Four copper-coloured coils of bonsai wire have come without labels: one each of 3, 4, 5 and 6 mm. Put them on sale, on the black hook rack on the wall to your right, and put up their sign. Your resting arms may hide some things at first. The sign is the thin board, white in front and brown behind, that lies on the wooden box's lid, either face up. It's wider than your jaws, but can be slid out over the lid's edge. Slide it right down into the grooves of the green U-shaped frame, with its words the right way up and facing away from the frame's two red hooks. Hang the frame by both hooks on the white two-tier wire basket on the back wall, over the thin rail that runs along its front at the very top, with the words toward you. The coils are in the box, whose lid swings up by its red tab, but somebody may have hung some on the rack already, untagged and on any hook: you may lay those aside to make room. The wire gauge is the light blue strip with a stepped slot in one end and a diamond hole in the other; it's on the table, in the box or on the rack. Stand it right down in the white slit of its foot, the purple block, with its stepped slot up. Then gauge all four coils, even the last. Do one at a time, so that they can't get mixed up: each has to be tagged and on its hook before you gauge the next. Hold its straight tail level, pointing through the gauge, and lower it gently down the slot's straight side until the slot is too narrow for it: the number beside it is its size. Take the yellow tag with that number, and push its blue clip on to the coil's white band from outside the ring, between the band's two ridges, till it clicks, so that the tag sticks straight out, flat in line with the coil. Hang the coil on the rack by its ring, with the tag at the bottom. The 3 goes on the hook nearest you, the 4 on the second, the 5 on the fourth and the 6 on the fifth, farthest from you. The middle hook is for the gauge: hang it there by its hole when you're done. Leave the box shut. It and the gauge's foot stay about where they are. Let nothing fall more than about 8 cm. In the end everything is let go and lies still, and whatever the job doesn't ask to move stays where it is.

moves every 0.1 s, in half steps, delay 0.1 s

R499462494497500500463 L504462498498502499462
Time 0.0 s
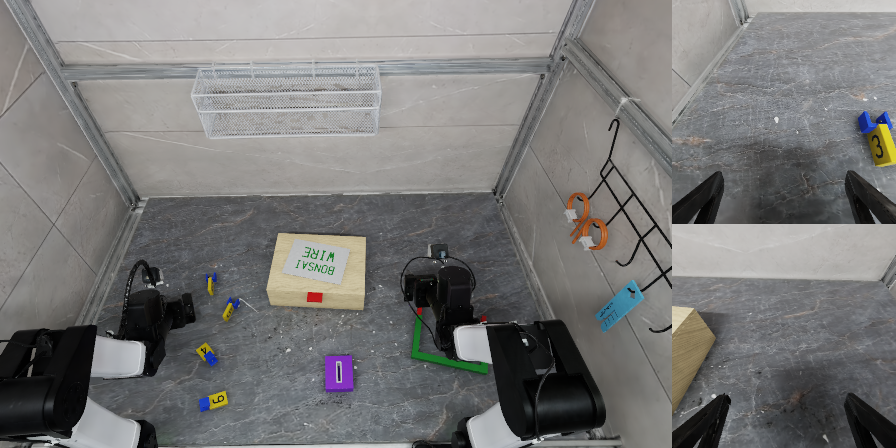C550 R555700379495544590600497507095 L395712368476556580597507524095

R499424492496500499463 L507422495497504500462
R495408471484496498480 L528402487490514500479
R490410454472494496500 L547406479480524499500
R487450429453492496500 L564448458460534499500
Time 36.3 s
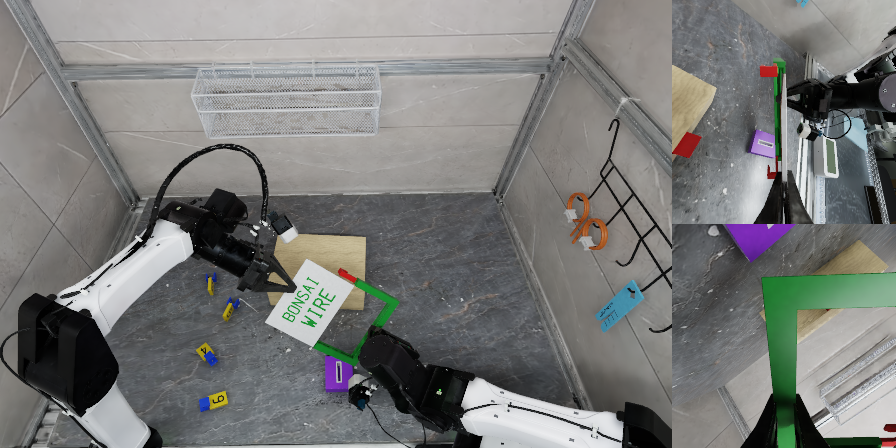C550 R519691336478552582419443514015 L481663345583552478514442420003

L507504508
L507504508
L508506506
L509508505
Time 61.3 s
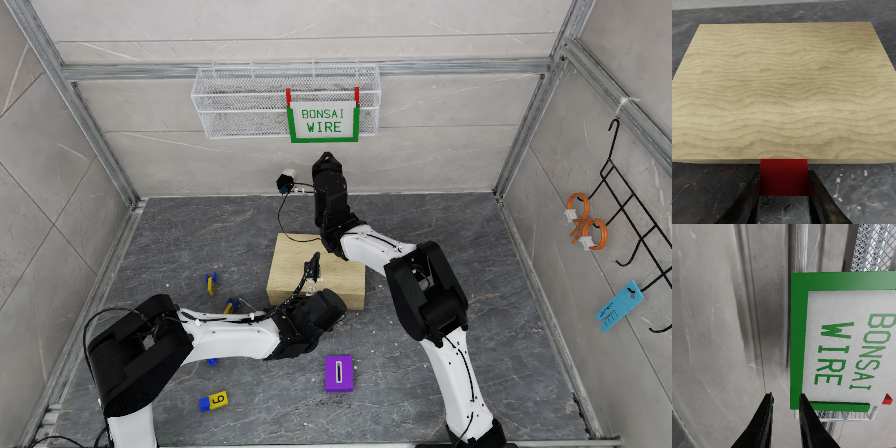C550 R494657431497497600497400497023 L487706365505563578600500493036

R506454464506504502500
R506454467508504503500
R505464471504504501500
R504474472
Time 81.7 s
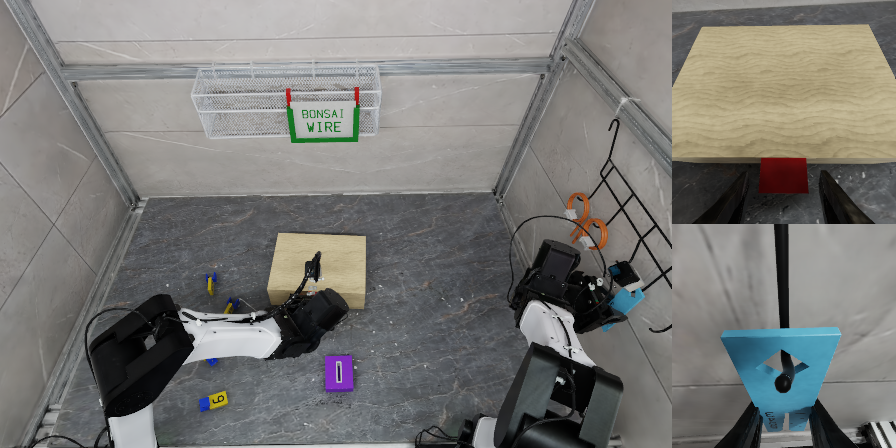C550 R636672337596528498499497400038 L487706365505563578600500494055

R480476497
R478478495
R478478495
R478480493
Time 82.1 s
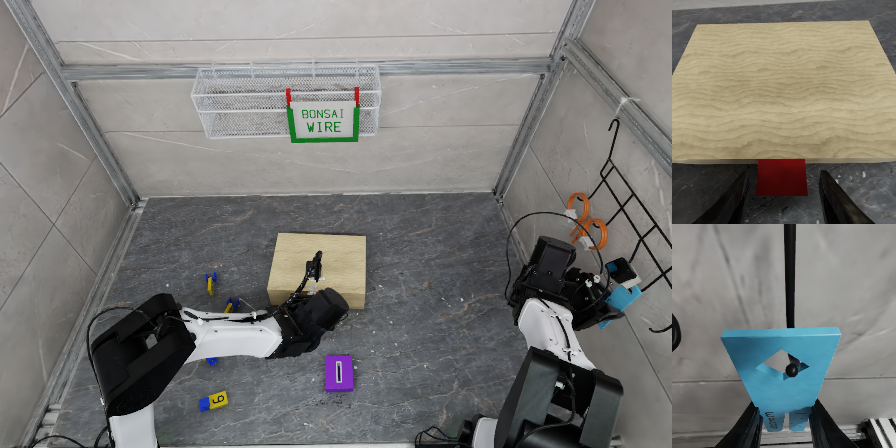C550 R634670338596528498499498400038 L487706365505563578600500493055

R478482493
R468484492501496498490
R461484492501490498490
R459486491501488498490
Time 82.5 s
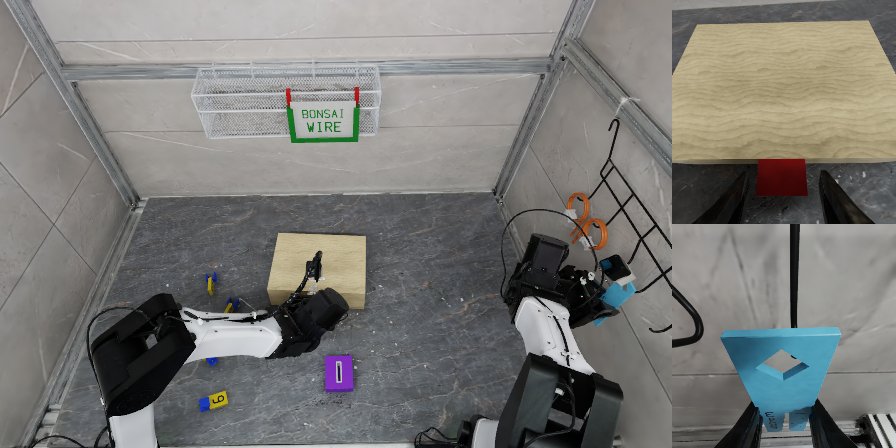C550 R630667339596528501502499400038 L487706365505563578600500493055

R464494484501490498490
R470508484496492499490
R473514486494492501490
R476512489494492501490
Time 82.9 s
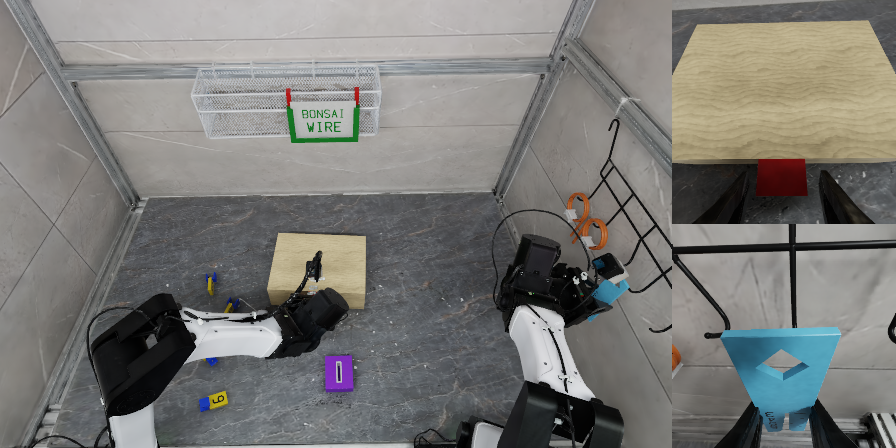C550 R626665339596527508507502400038 L487706365505563578600500493055

R477510487494492501490
R477510487494492501490
R482512488492494501490
R486514489492496501490
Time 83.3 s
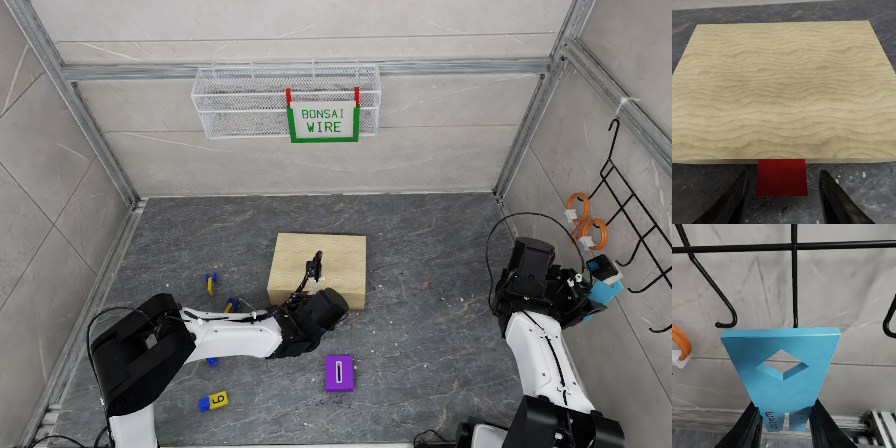C550 R623664339596526511511502401038 L487706365505563578600500493055

R490514490492498501490
R493514489494498501490
R493512489
R493512489
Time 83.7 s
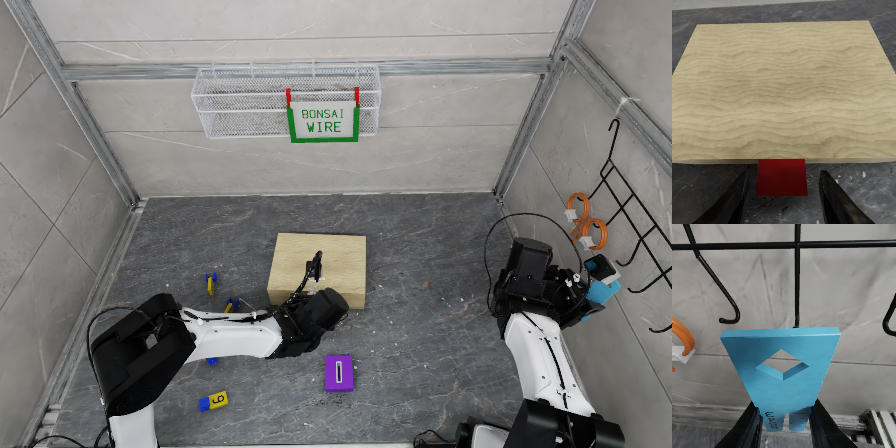C550 R623665338596527511511501401038 L487706365505563578600500493055

R496508492
R497504495
hold
hold
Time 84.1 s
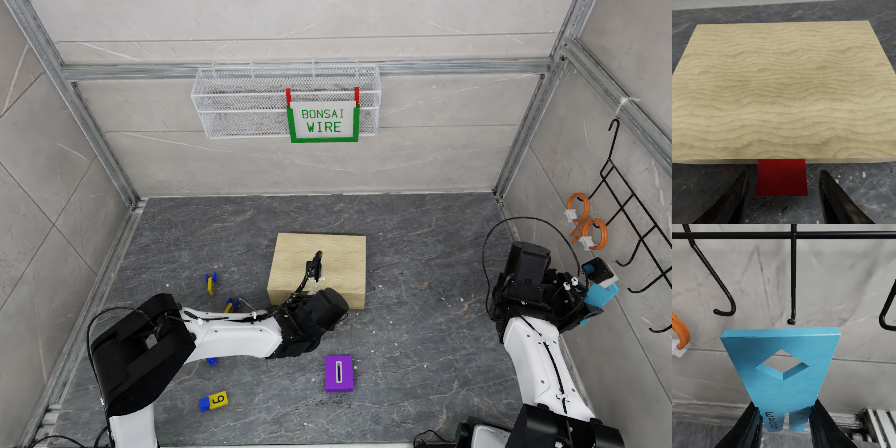C550 R622666337596527511512500401038 L487706365505563578600500493055

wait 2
L500500500500498500495
L500500500500498500495
L499500502500498500494
L499500502500498500494
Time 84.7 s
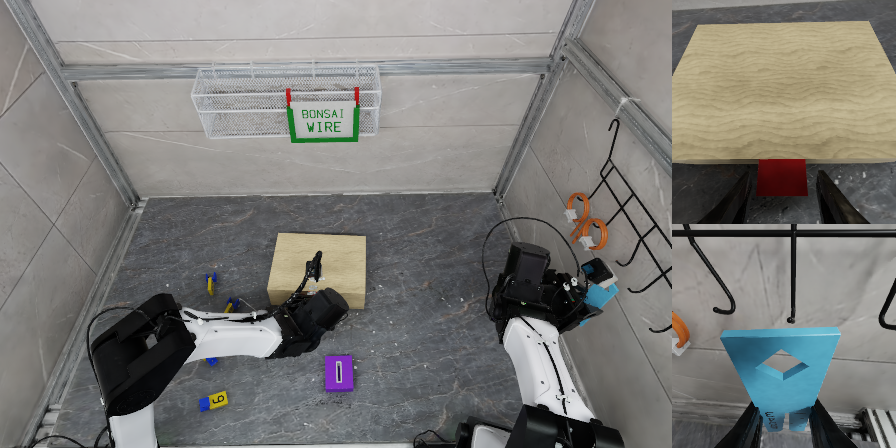C550 R622666337596527511512499401038 L487706365505563578600500493050

L499500502500500500494
L500500500500500500494
L500500500500500500494
L500500500500500500494
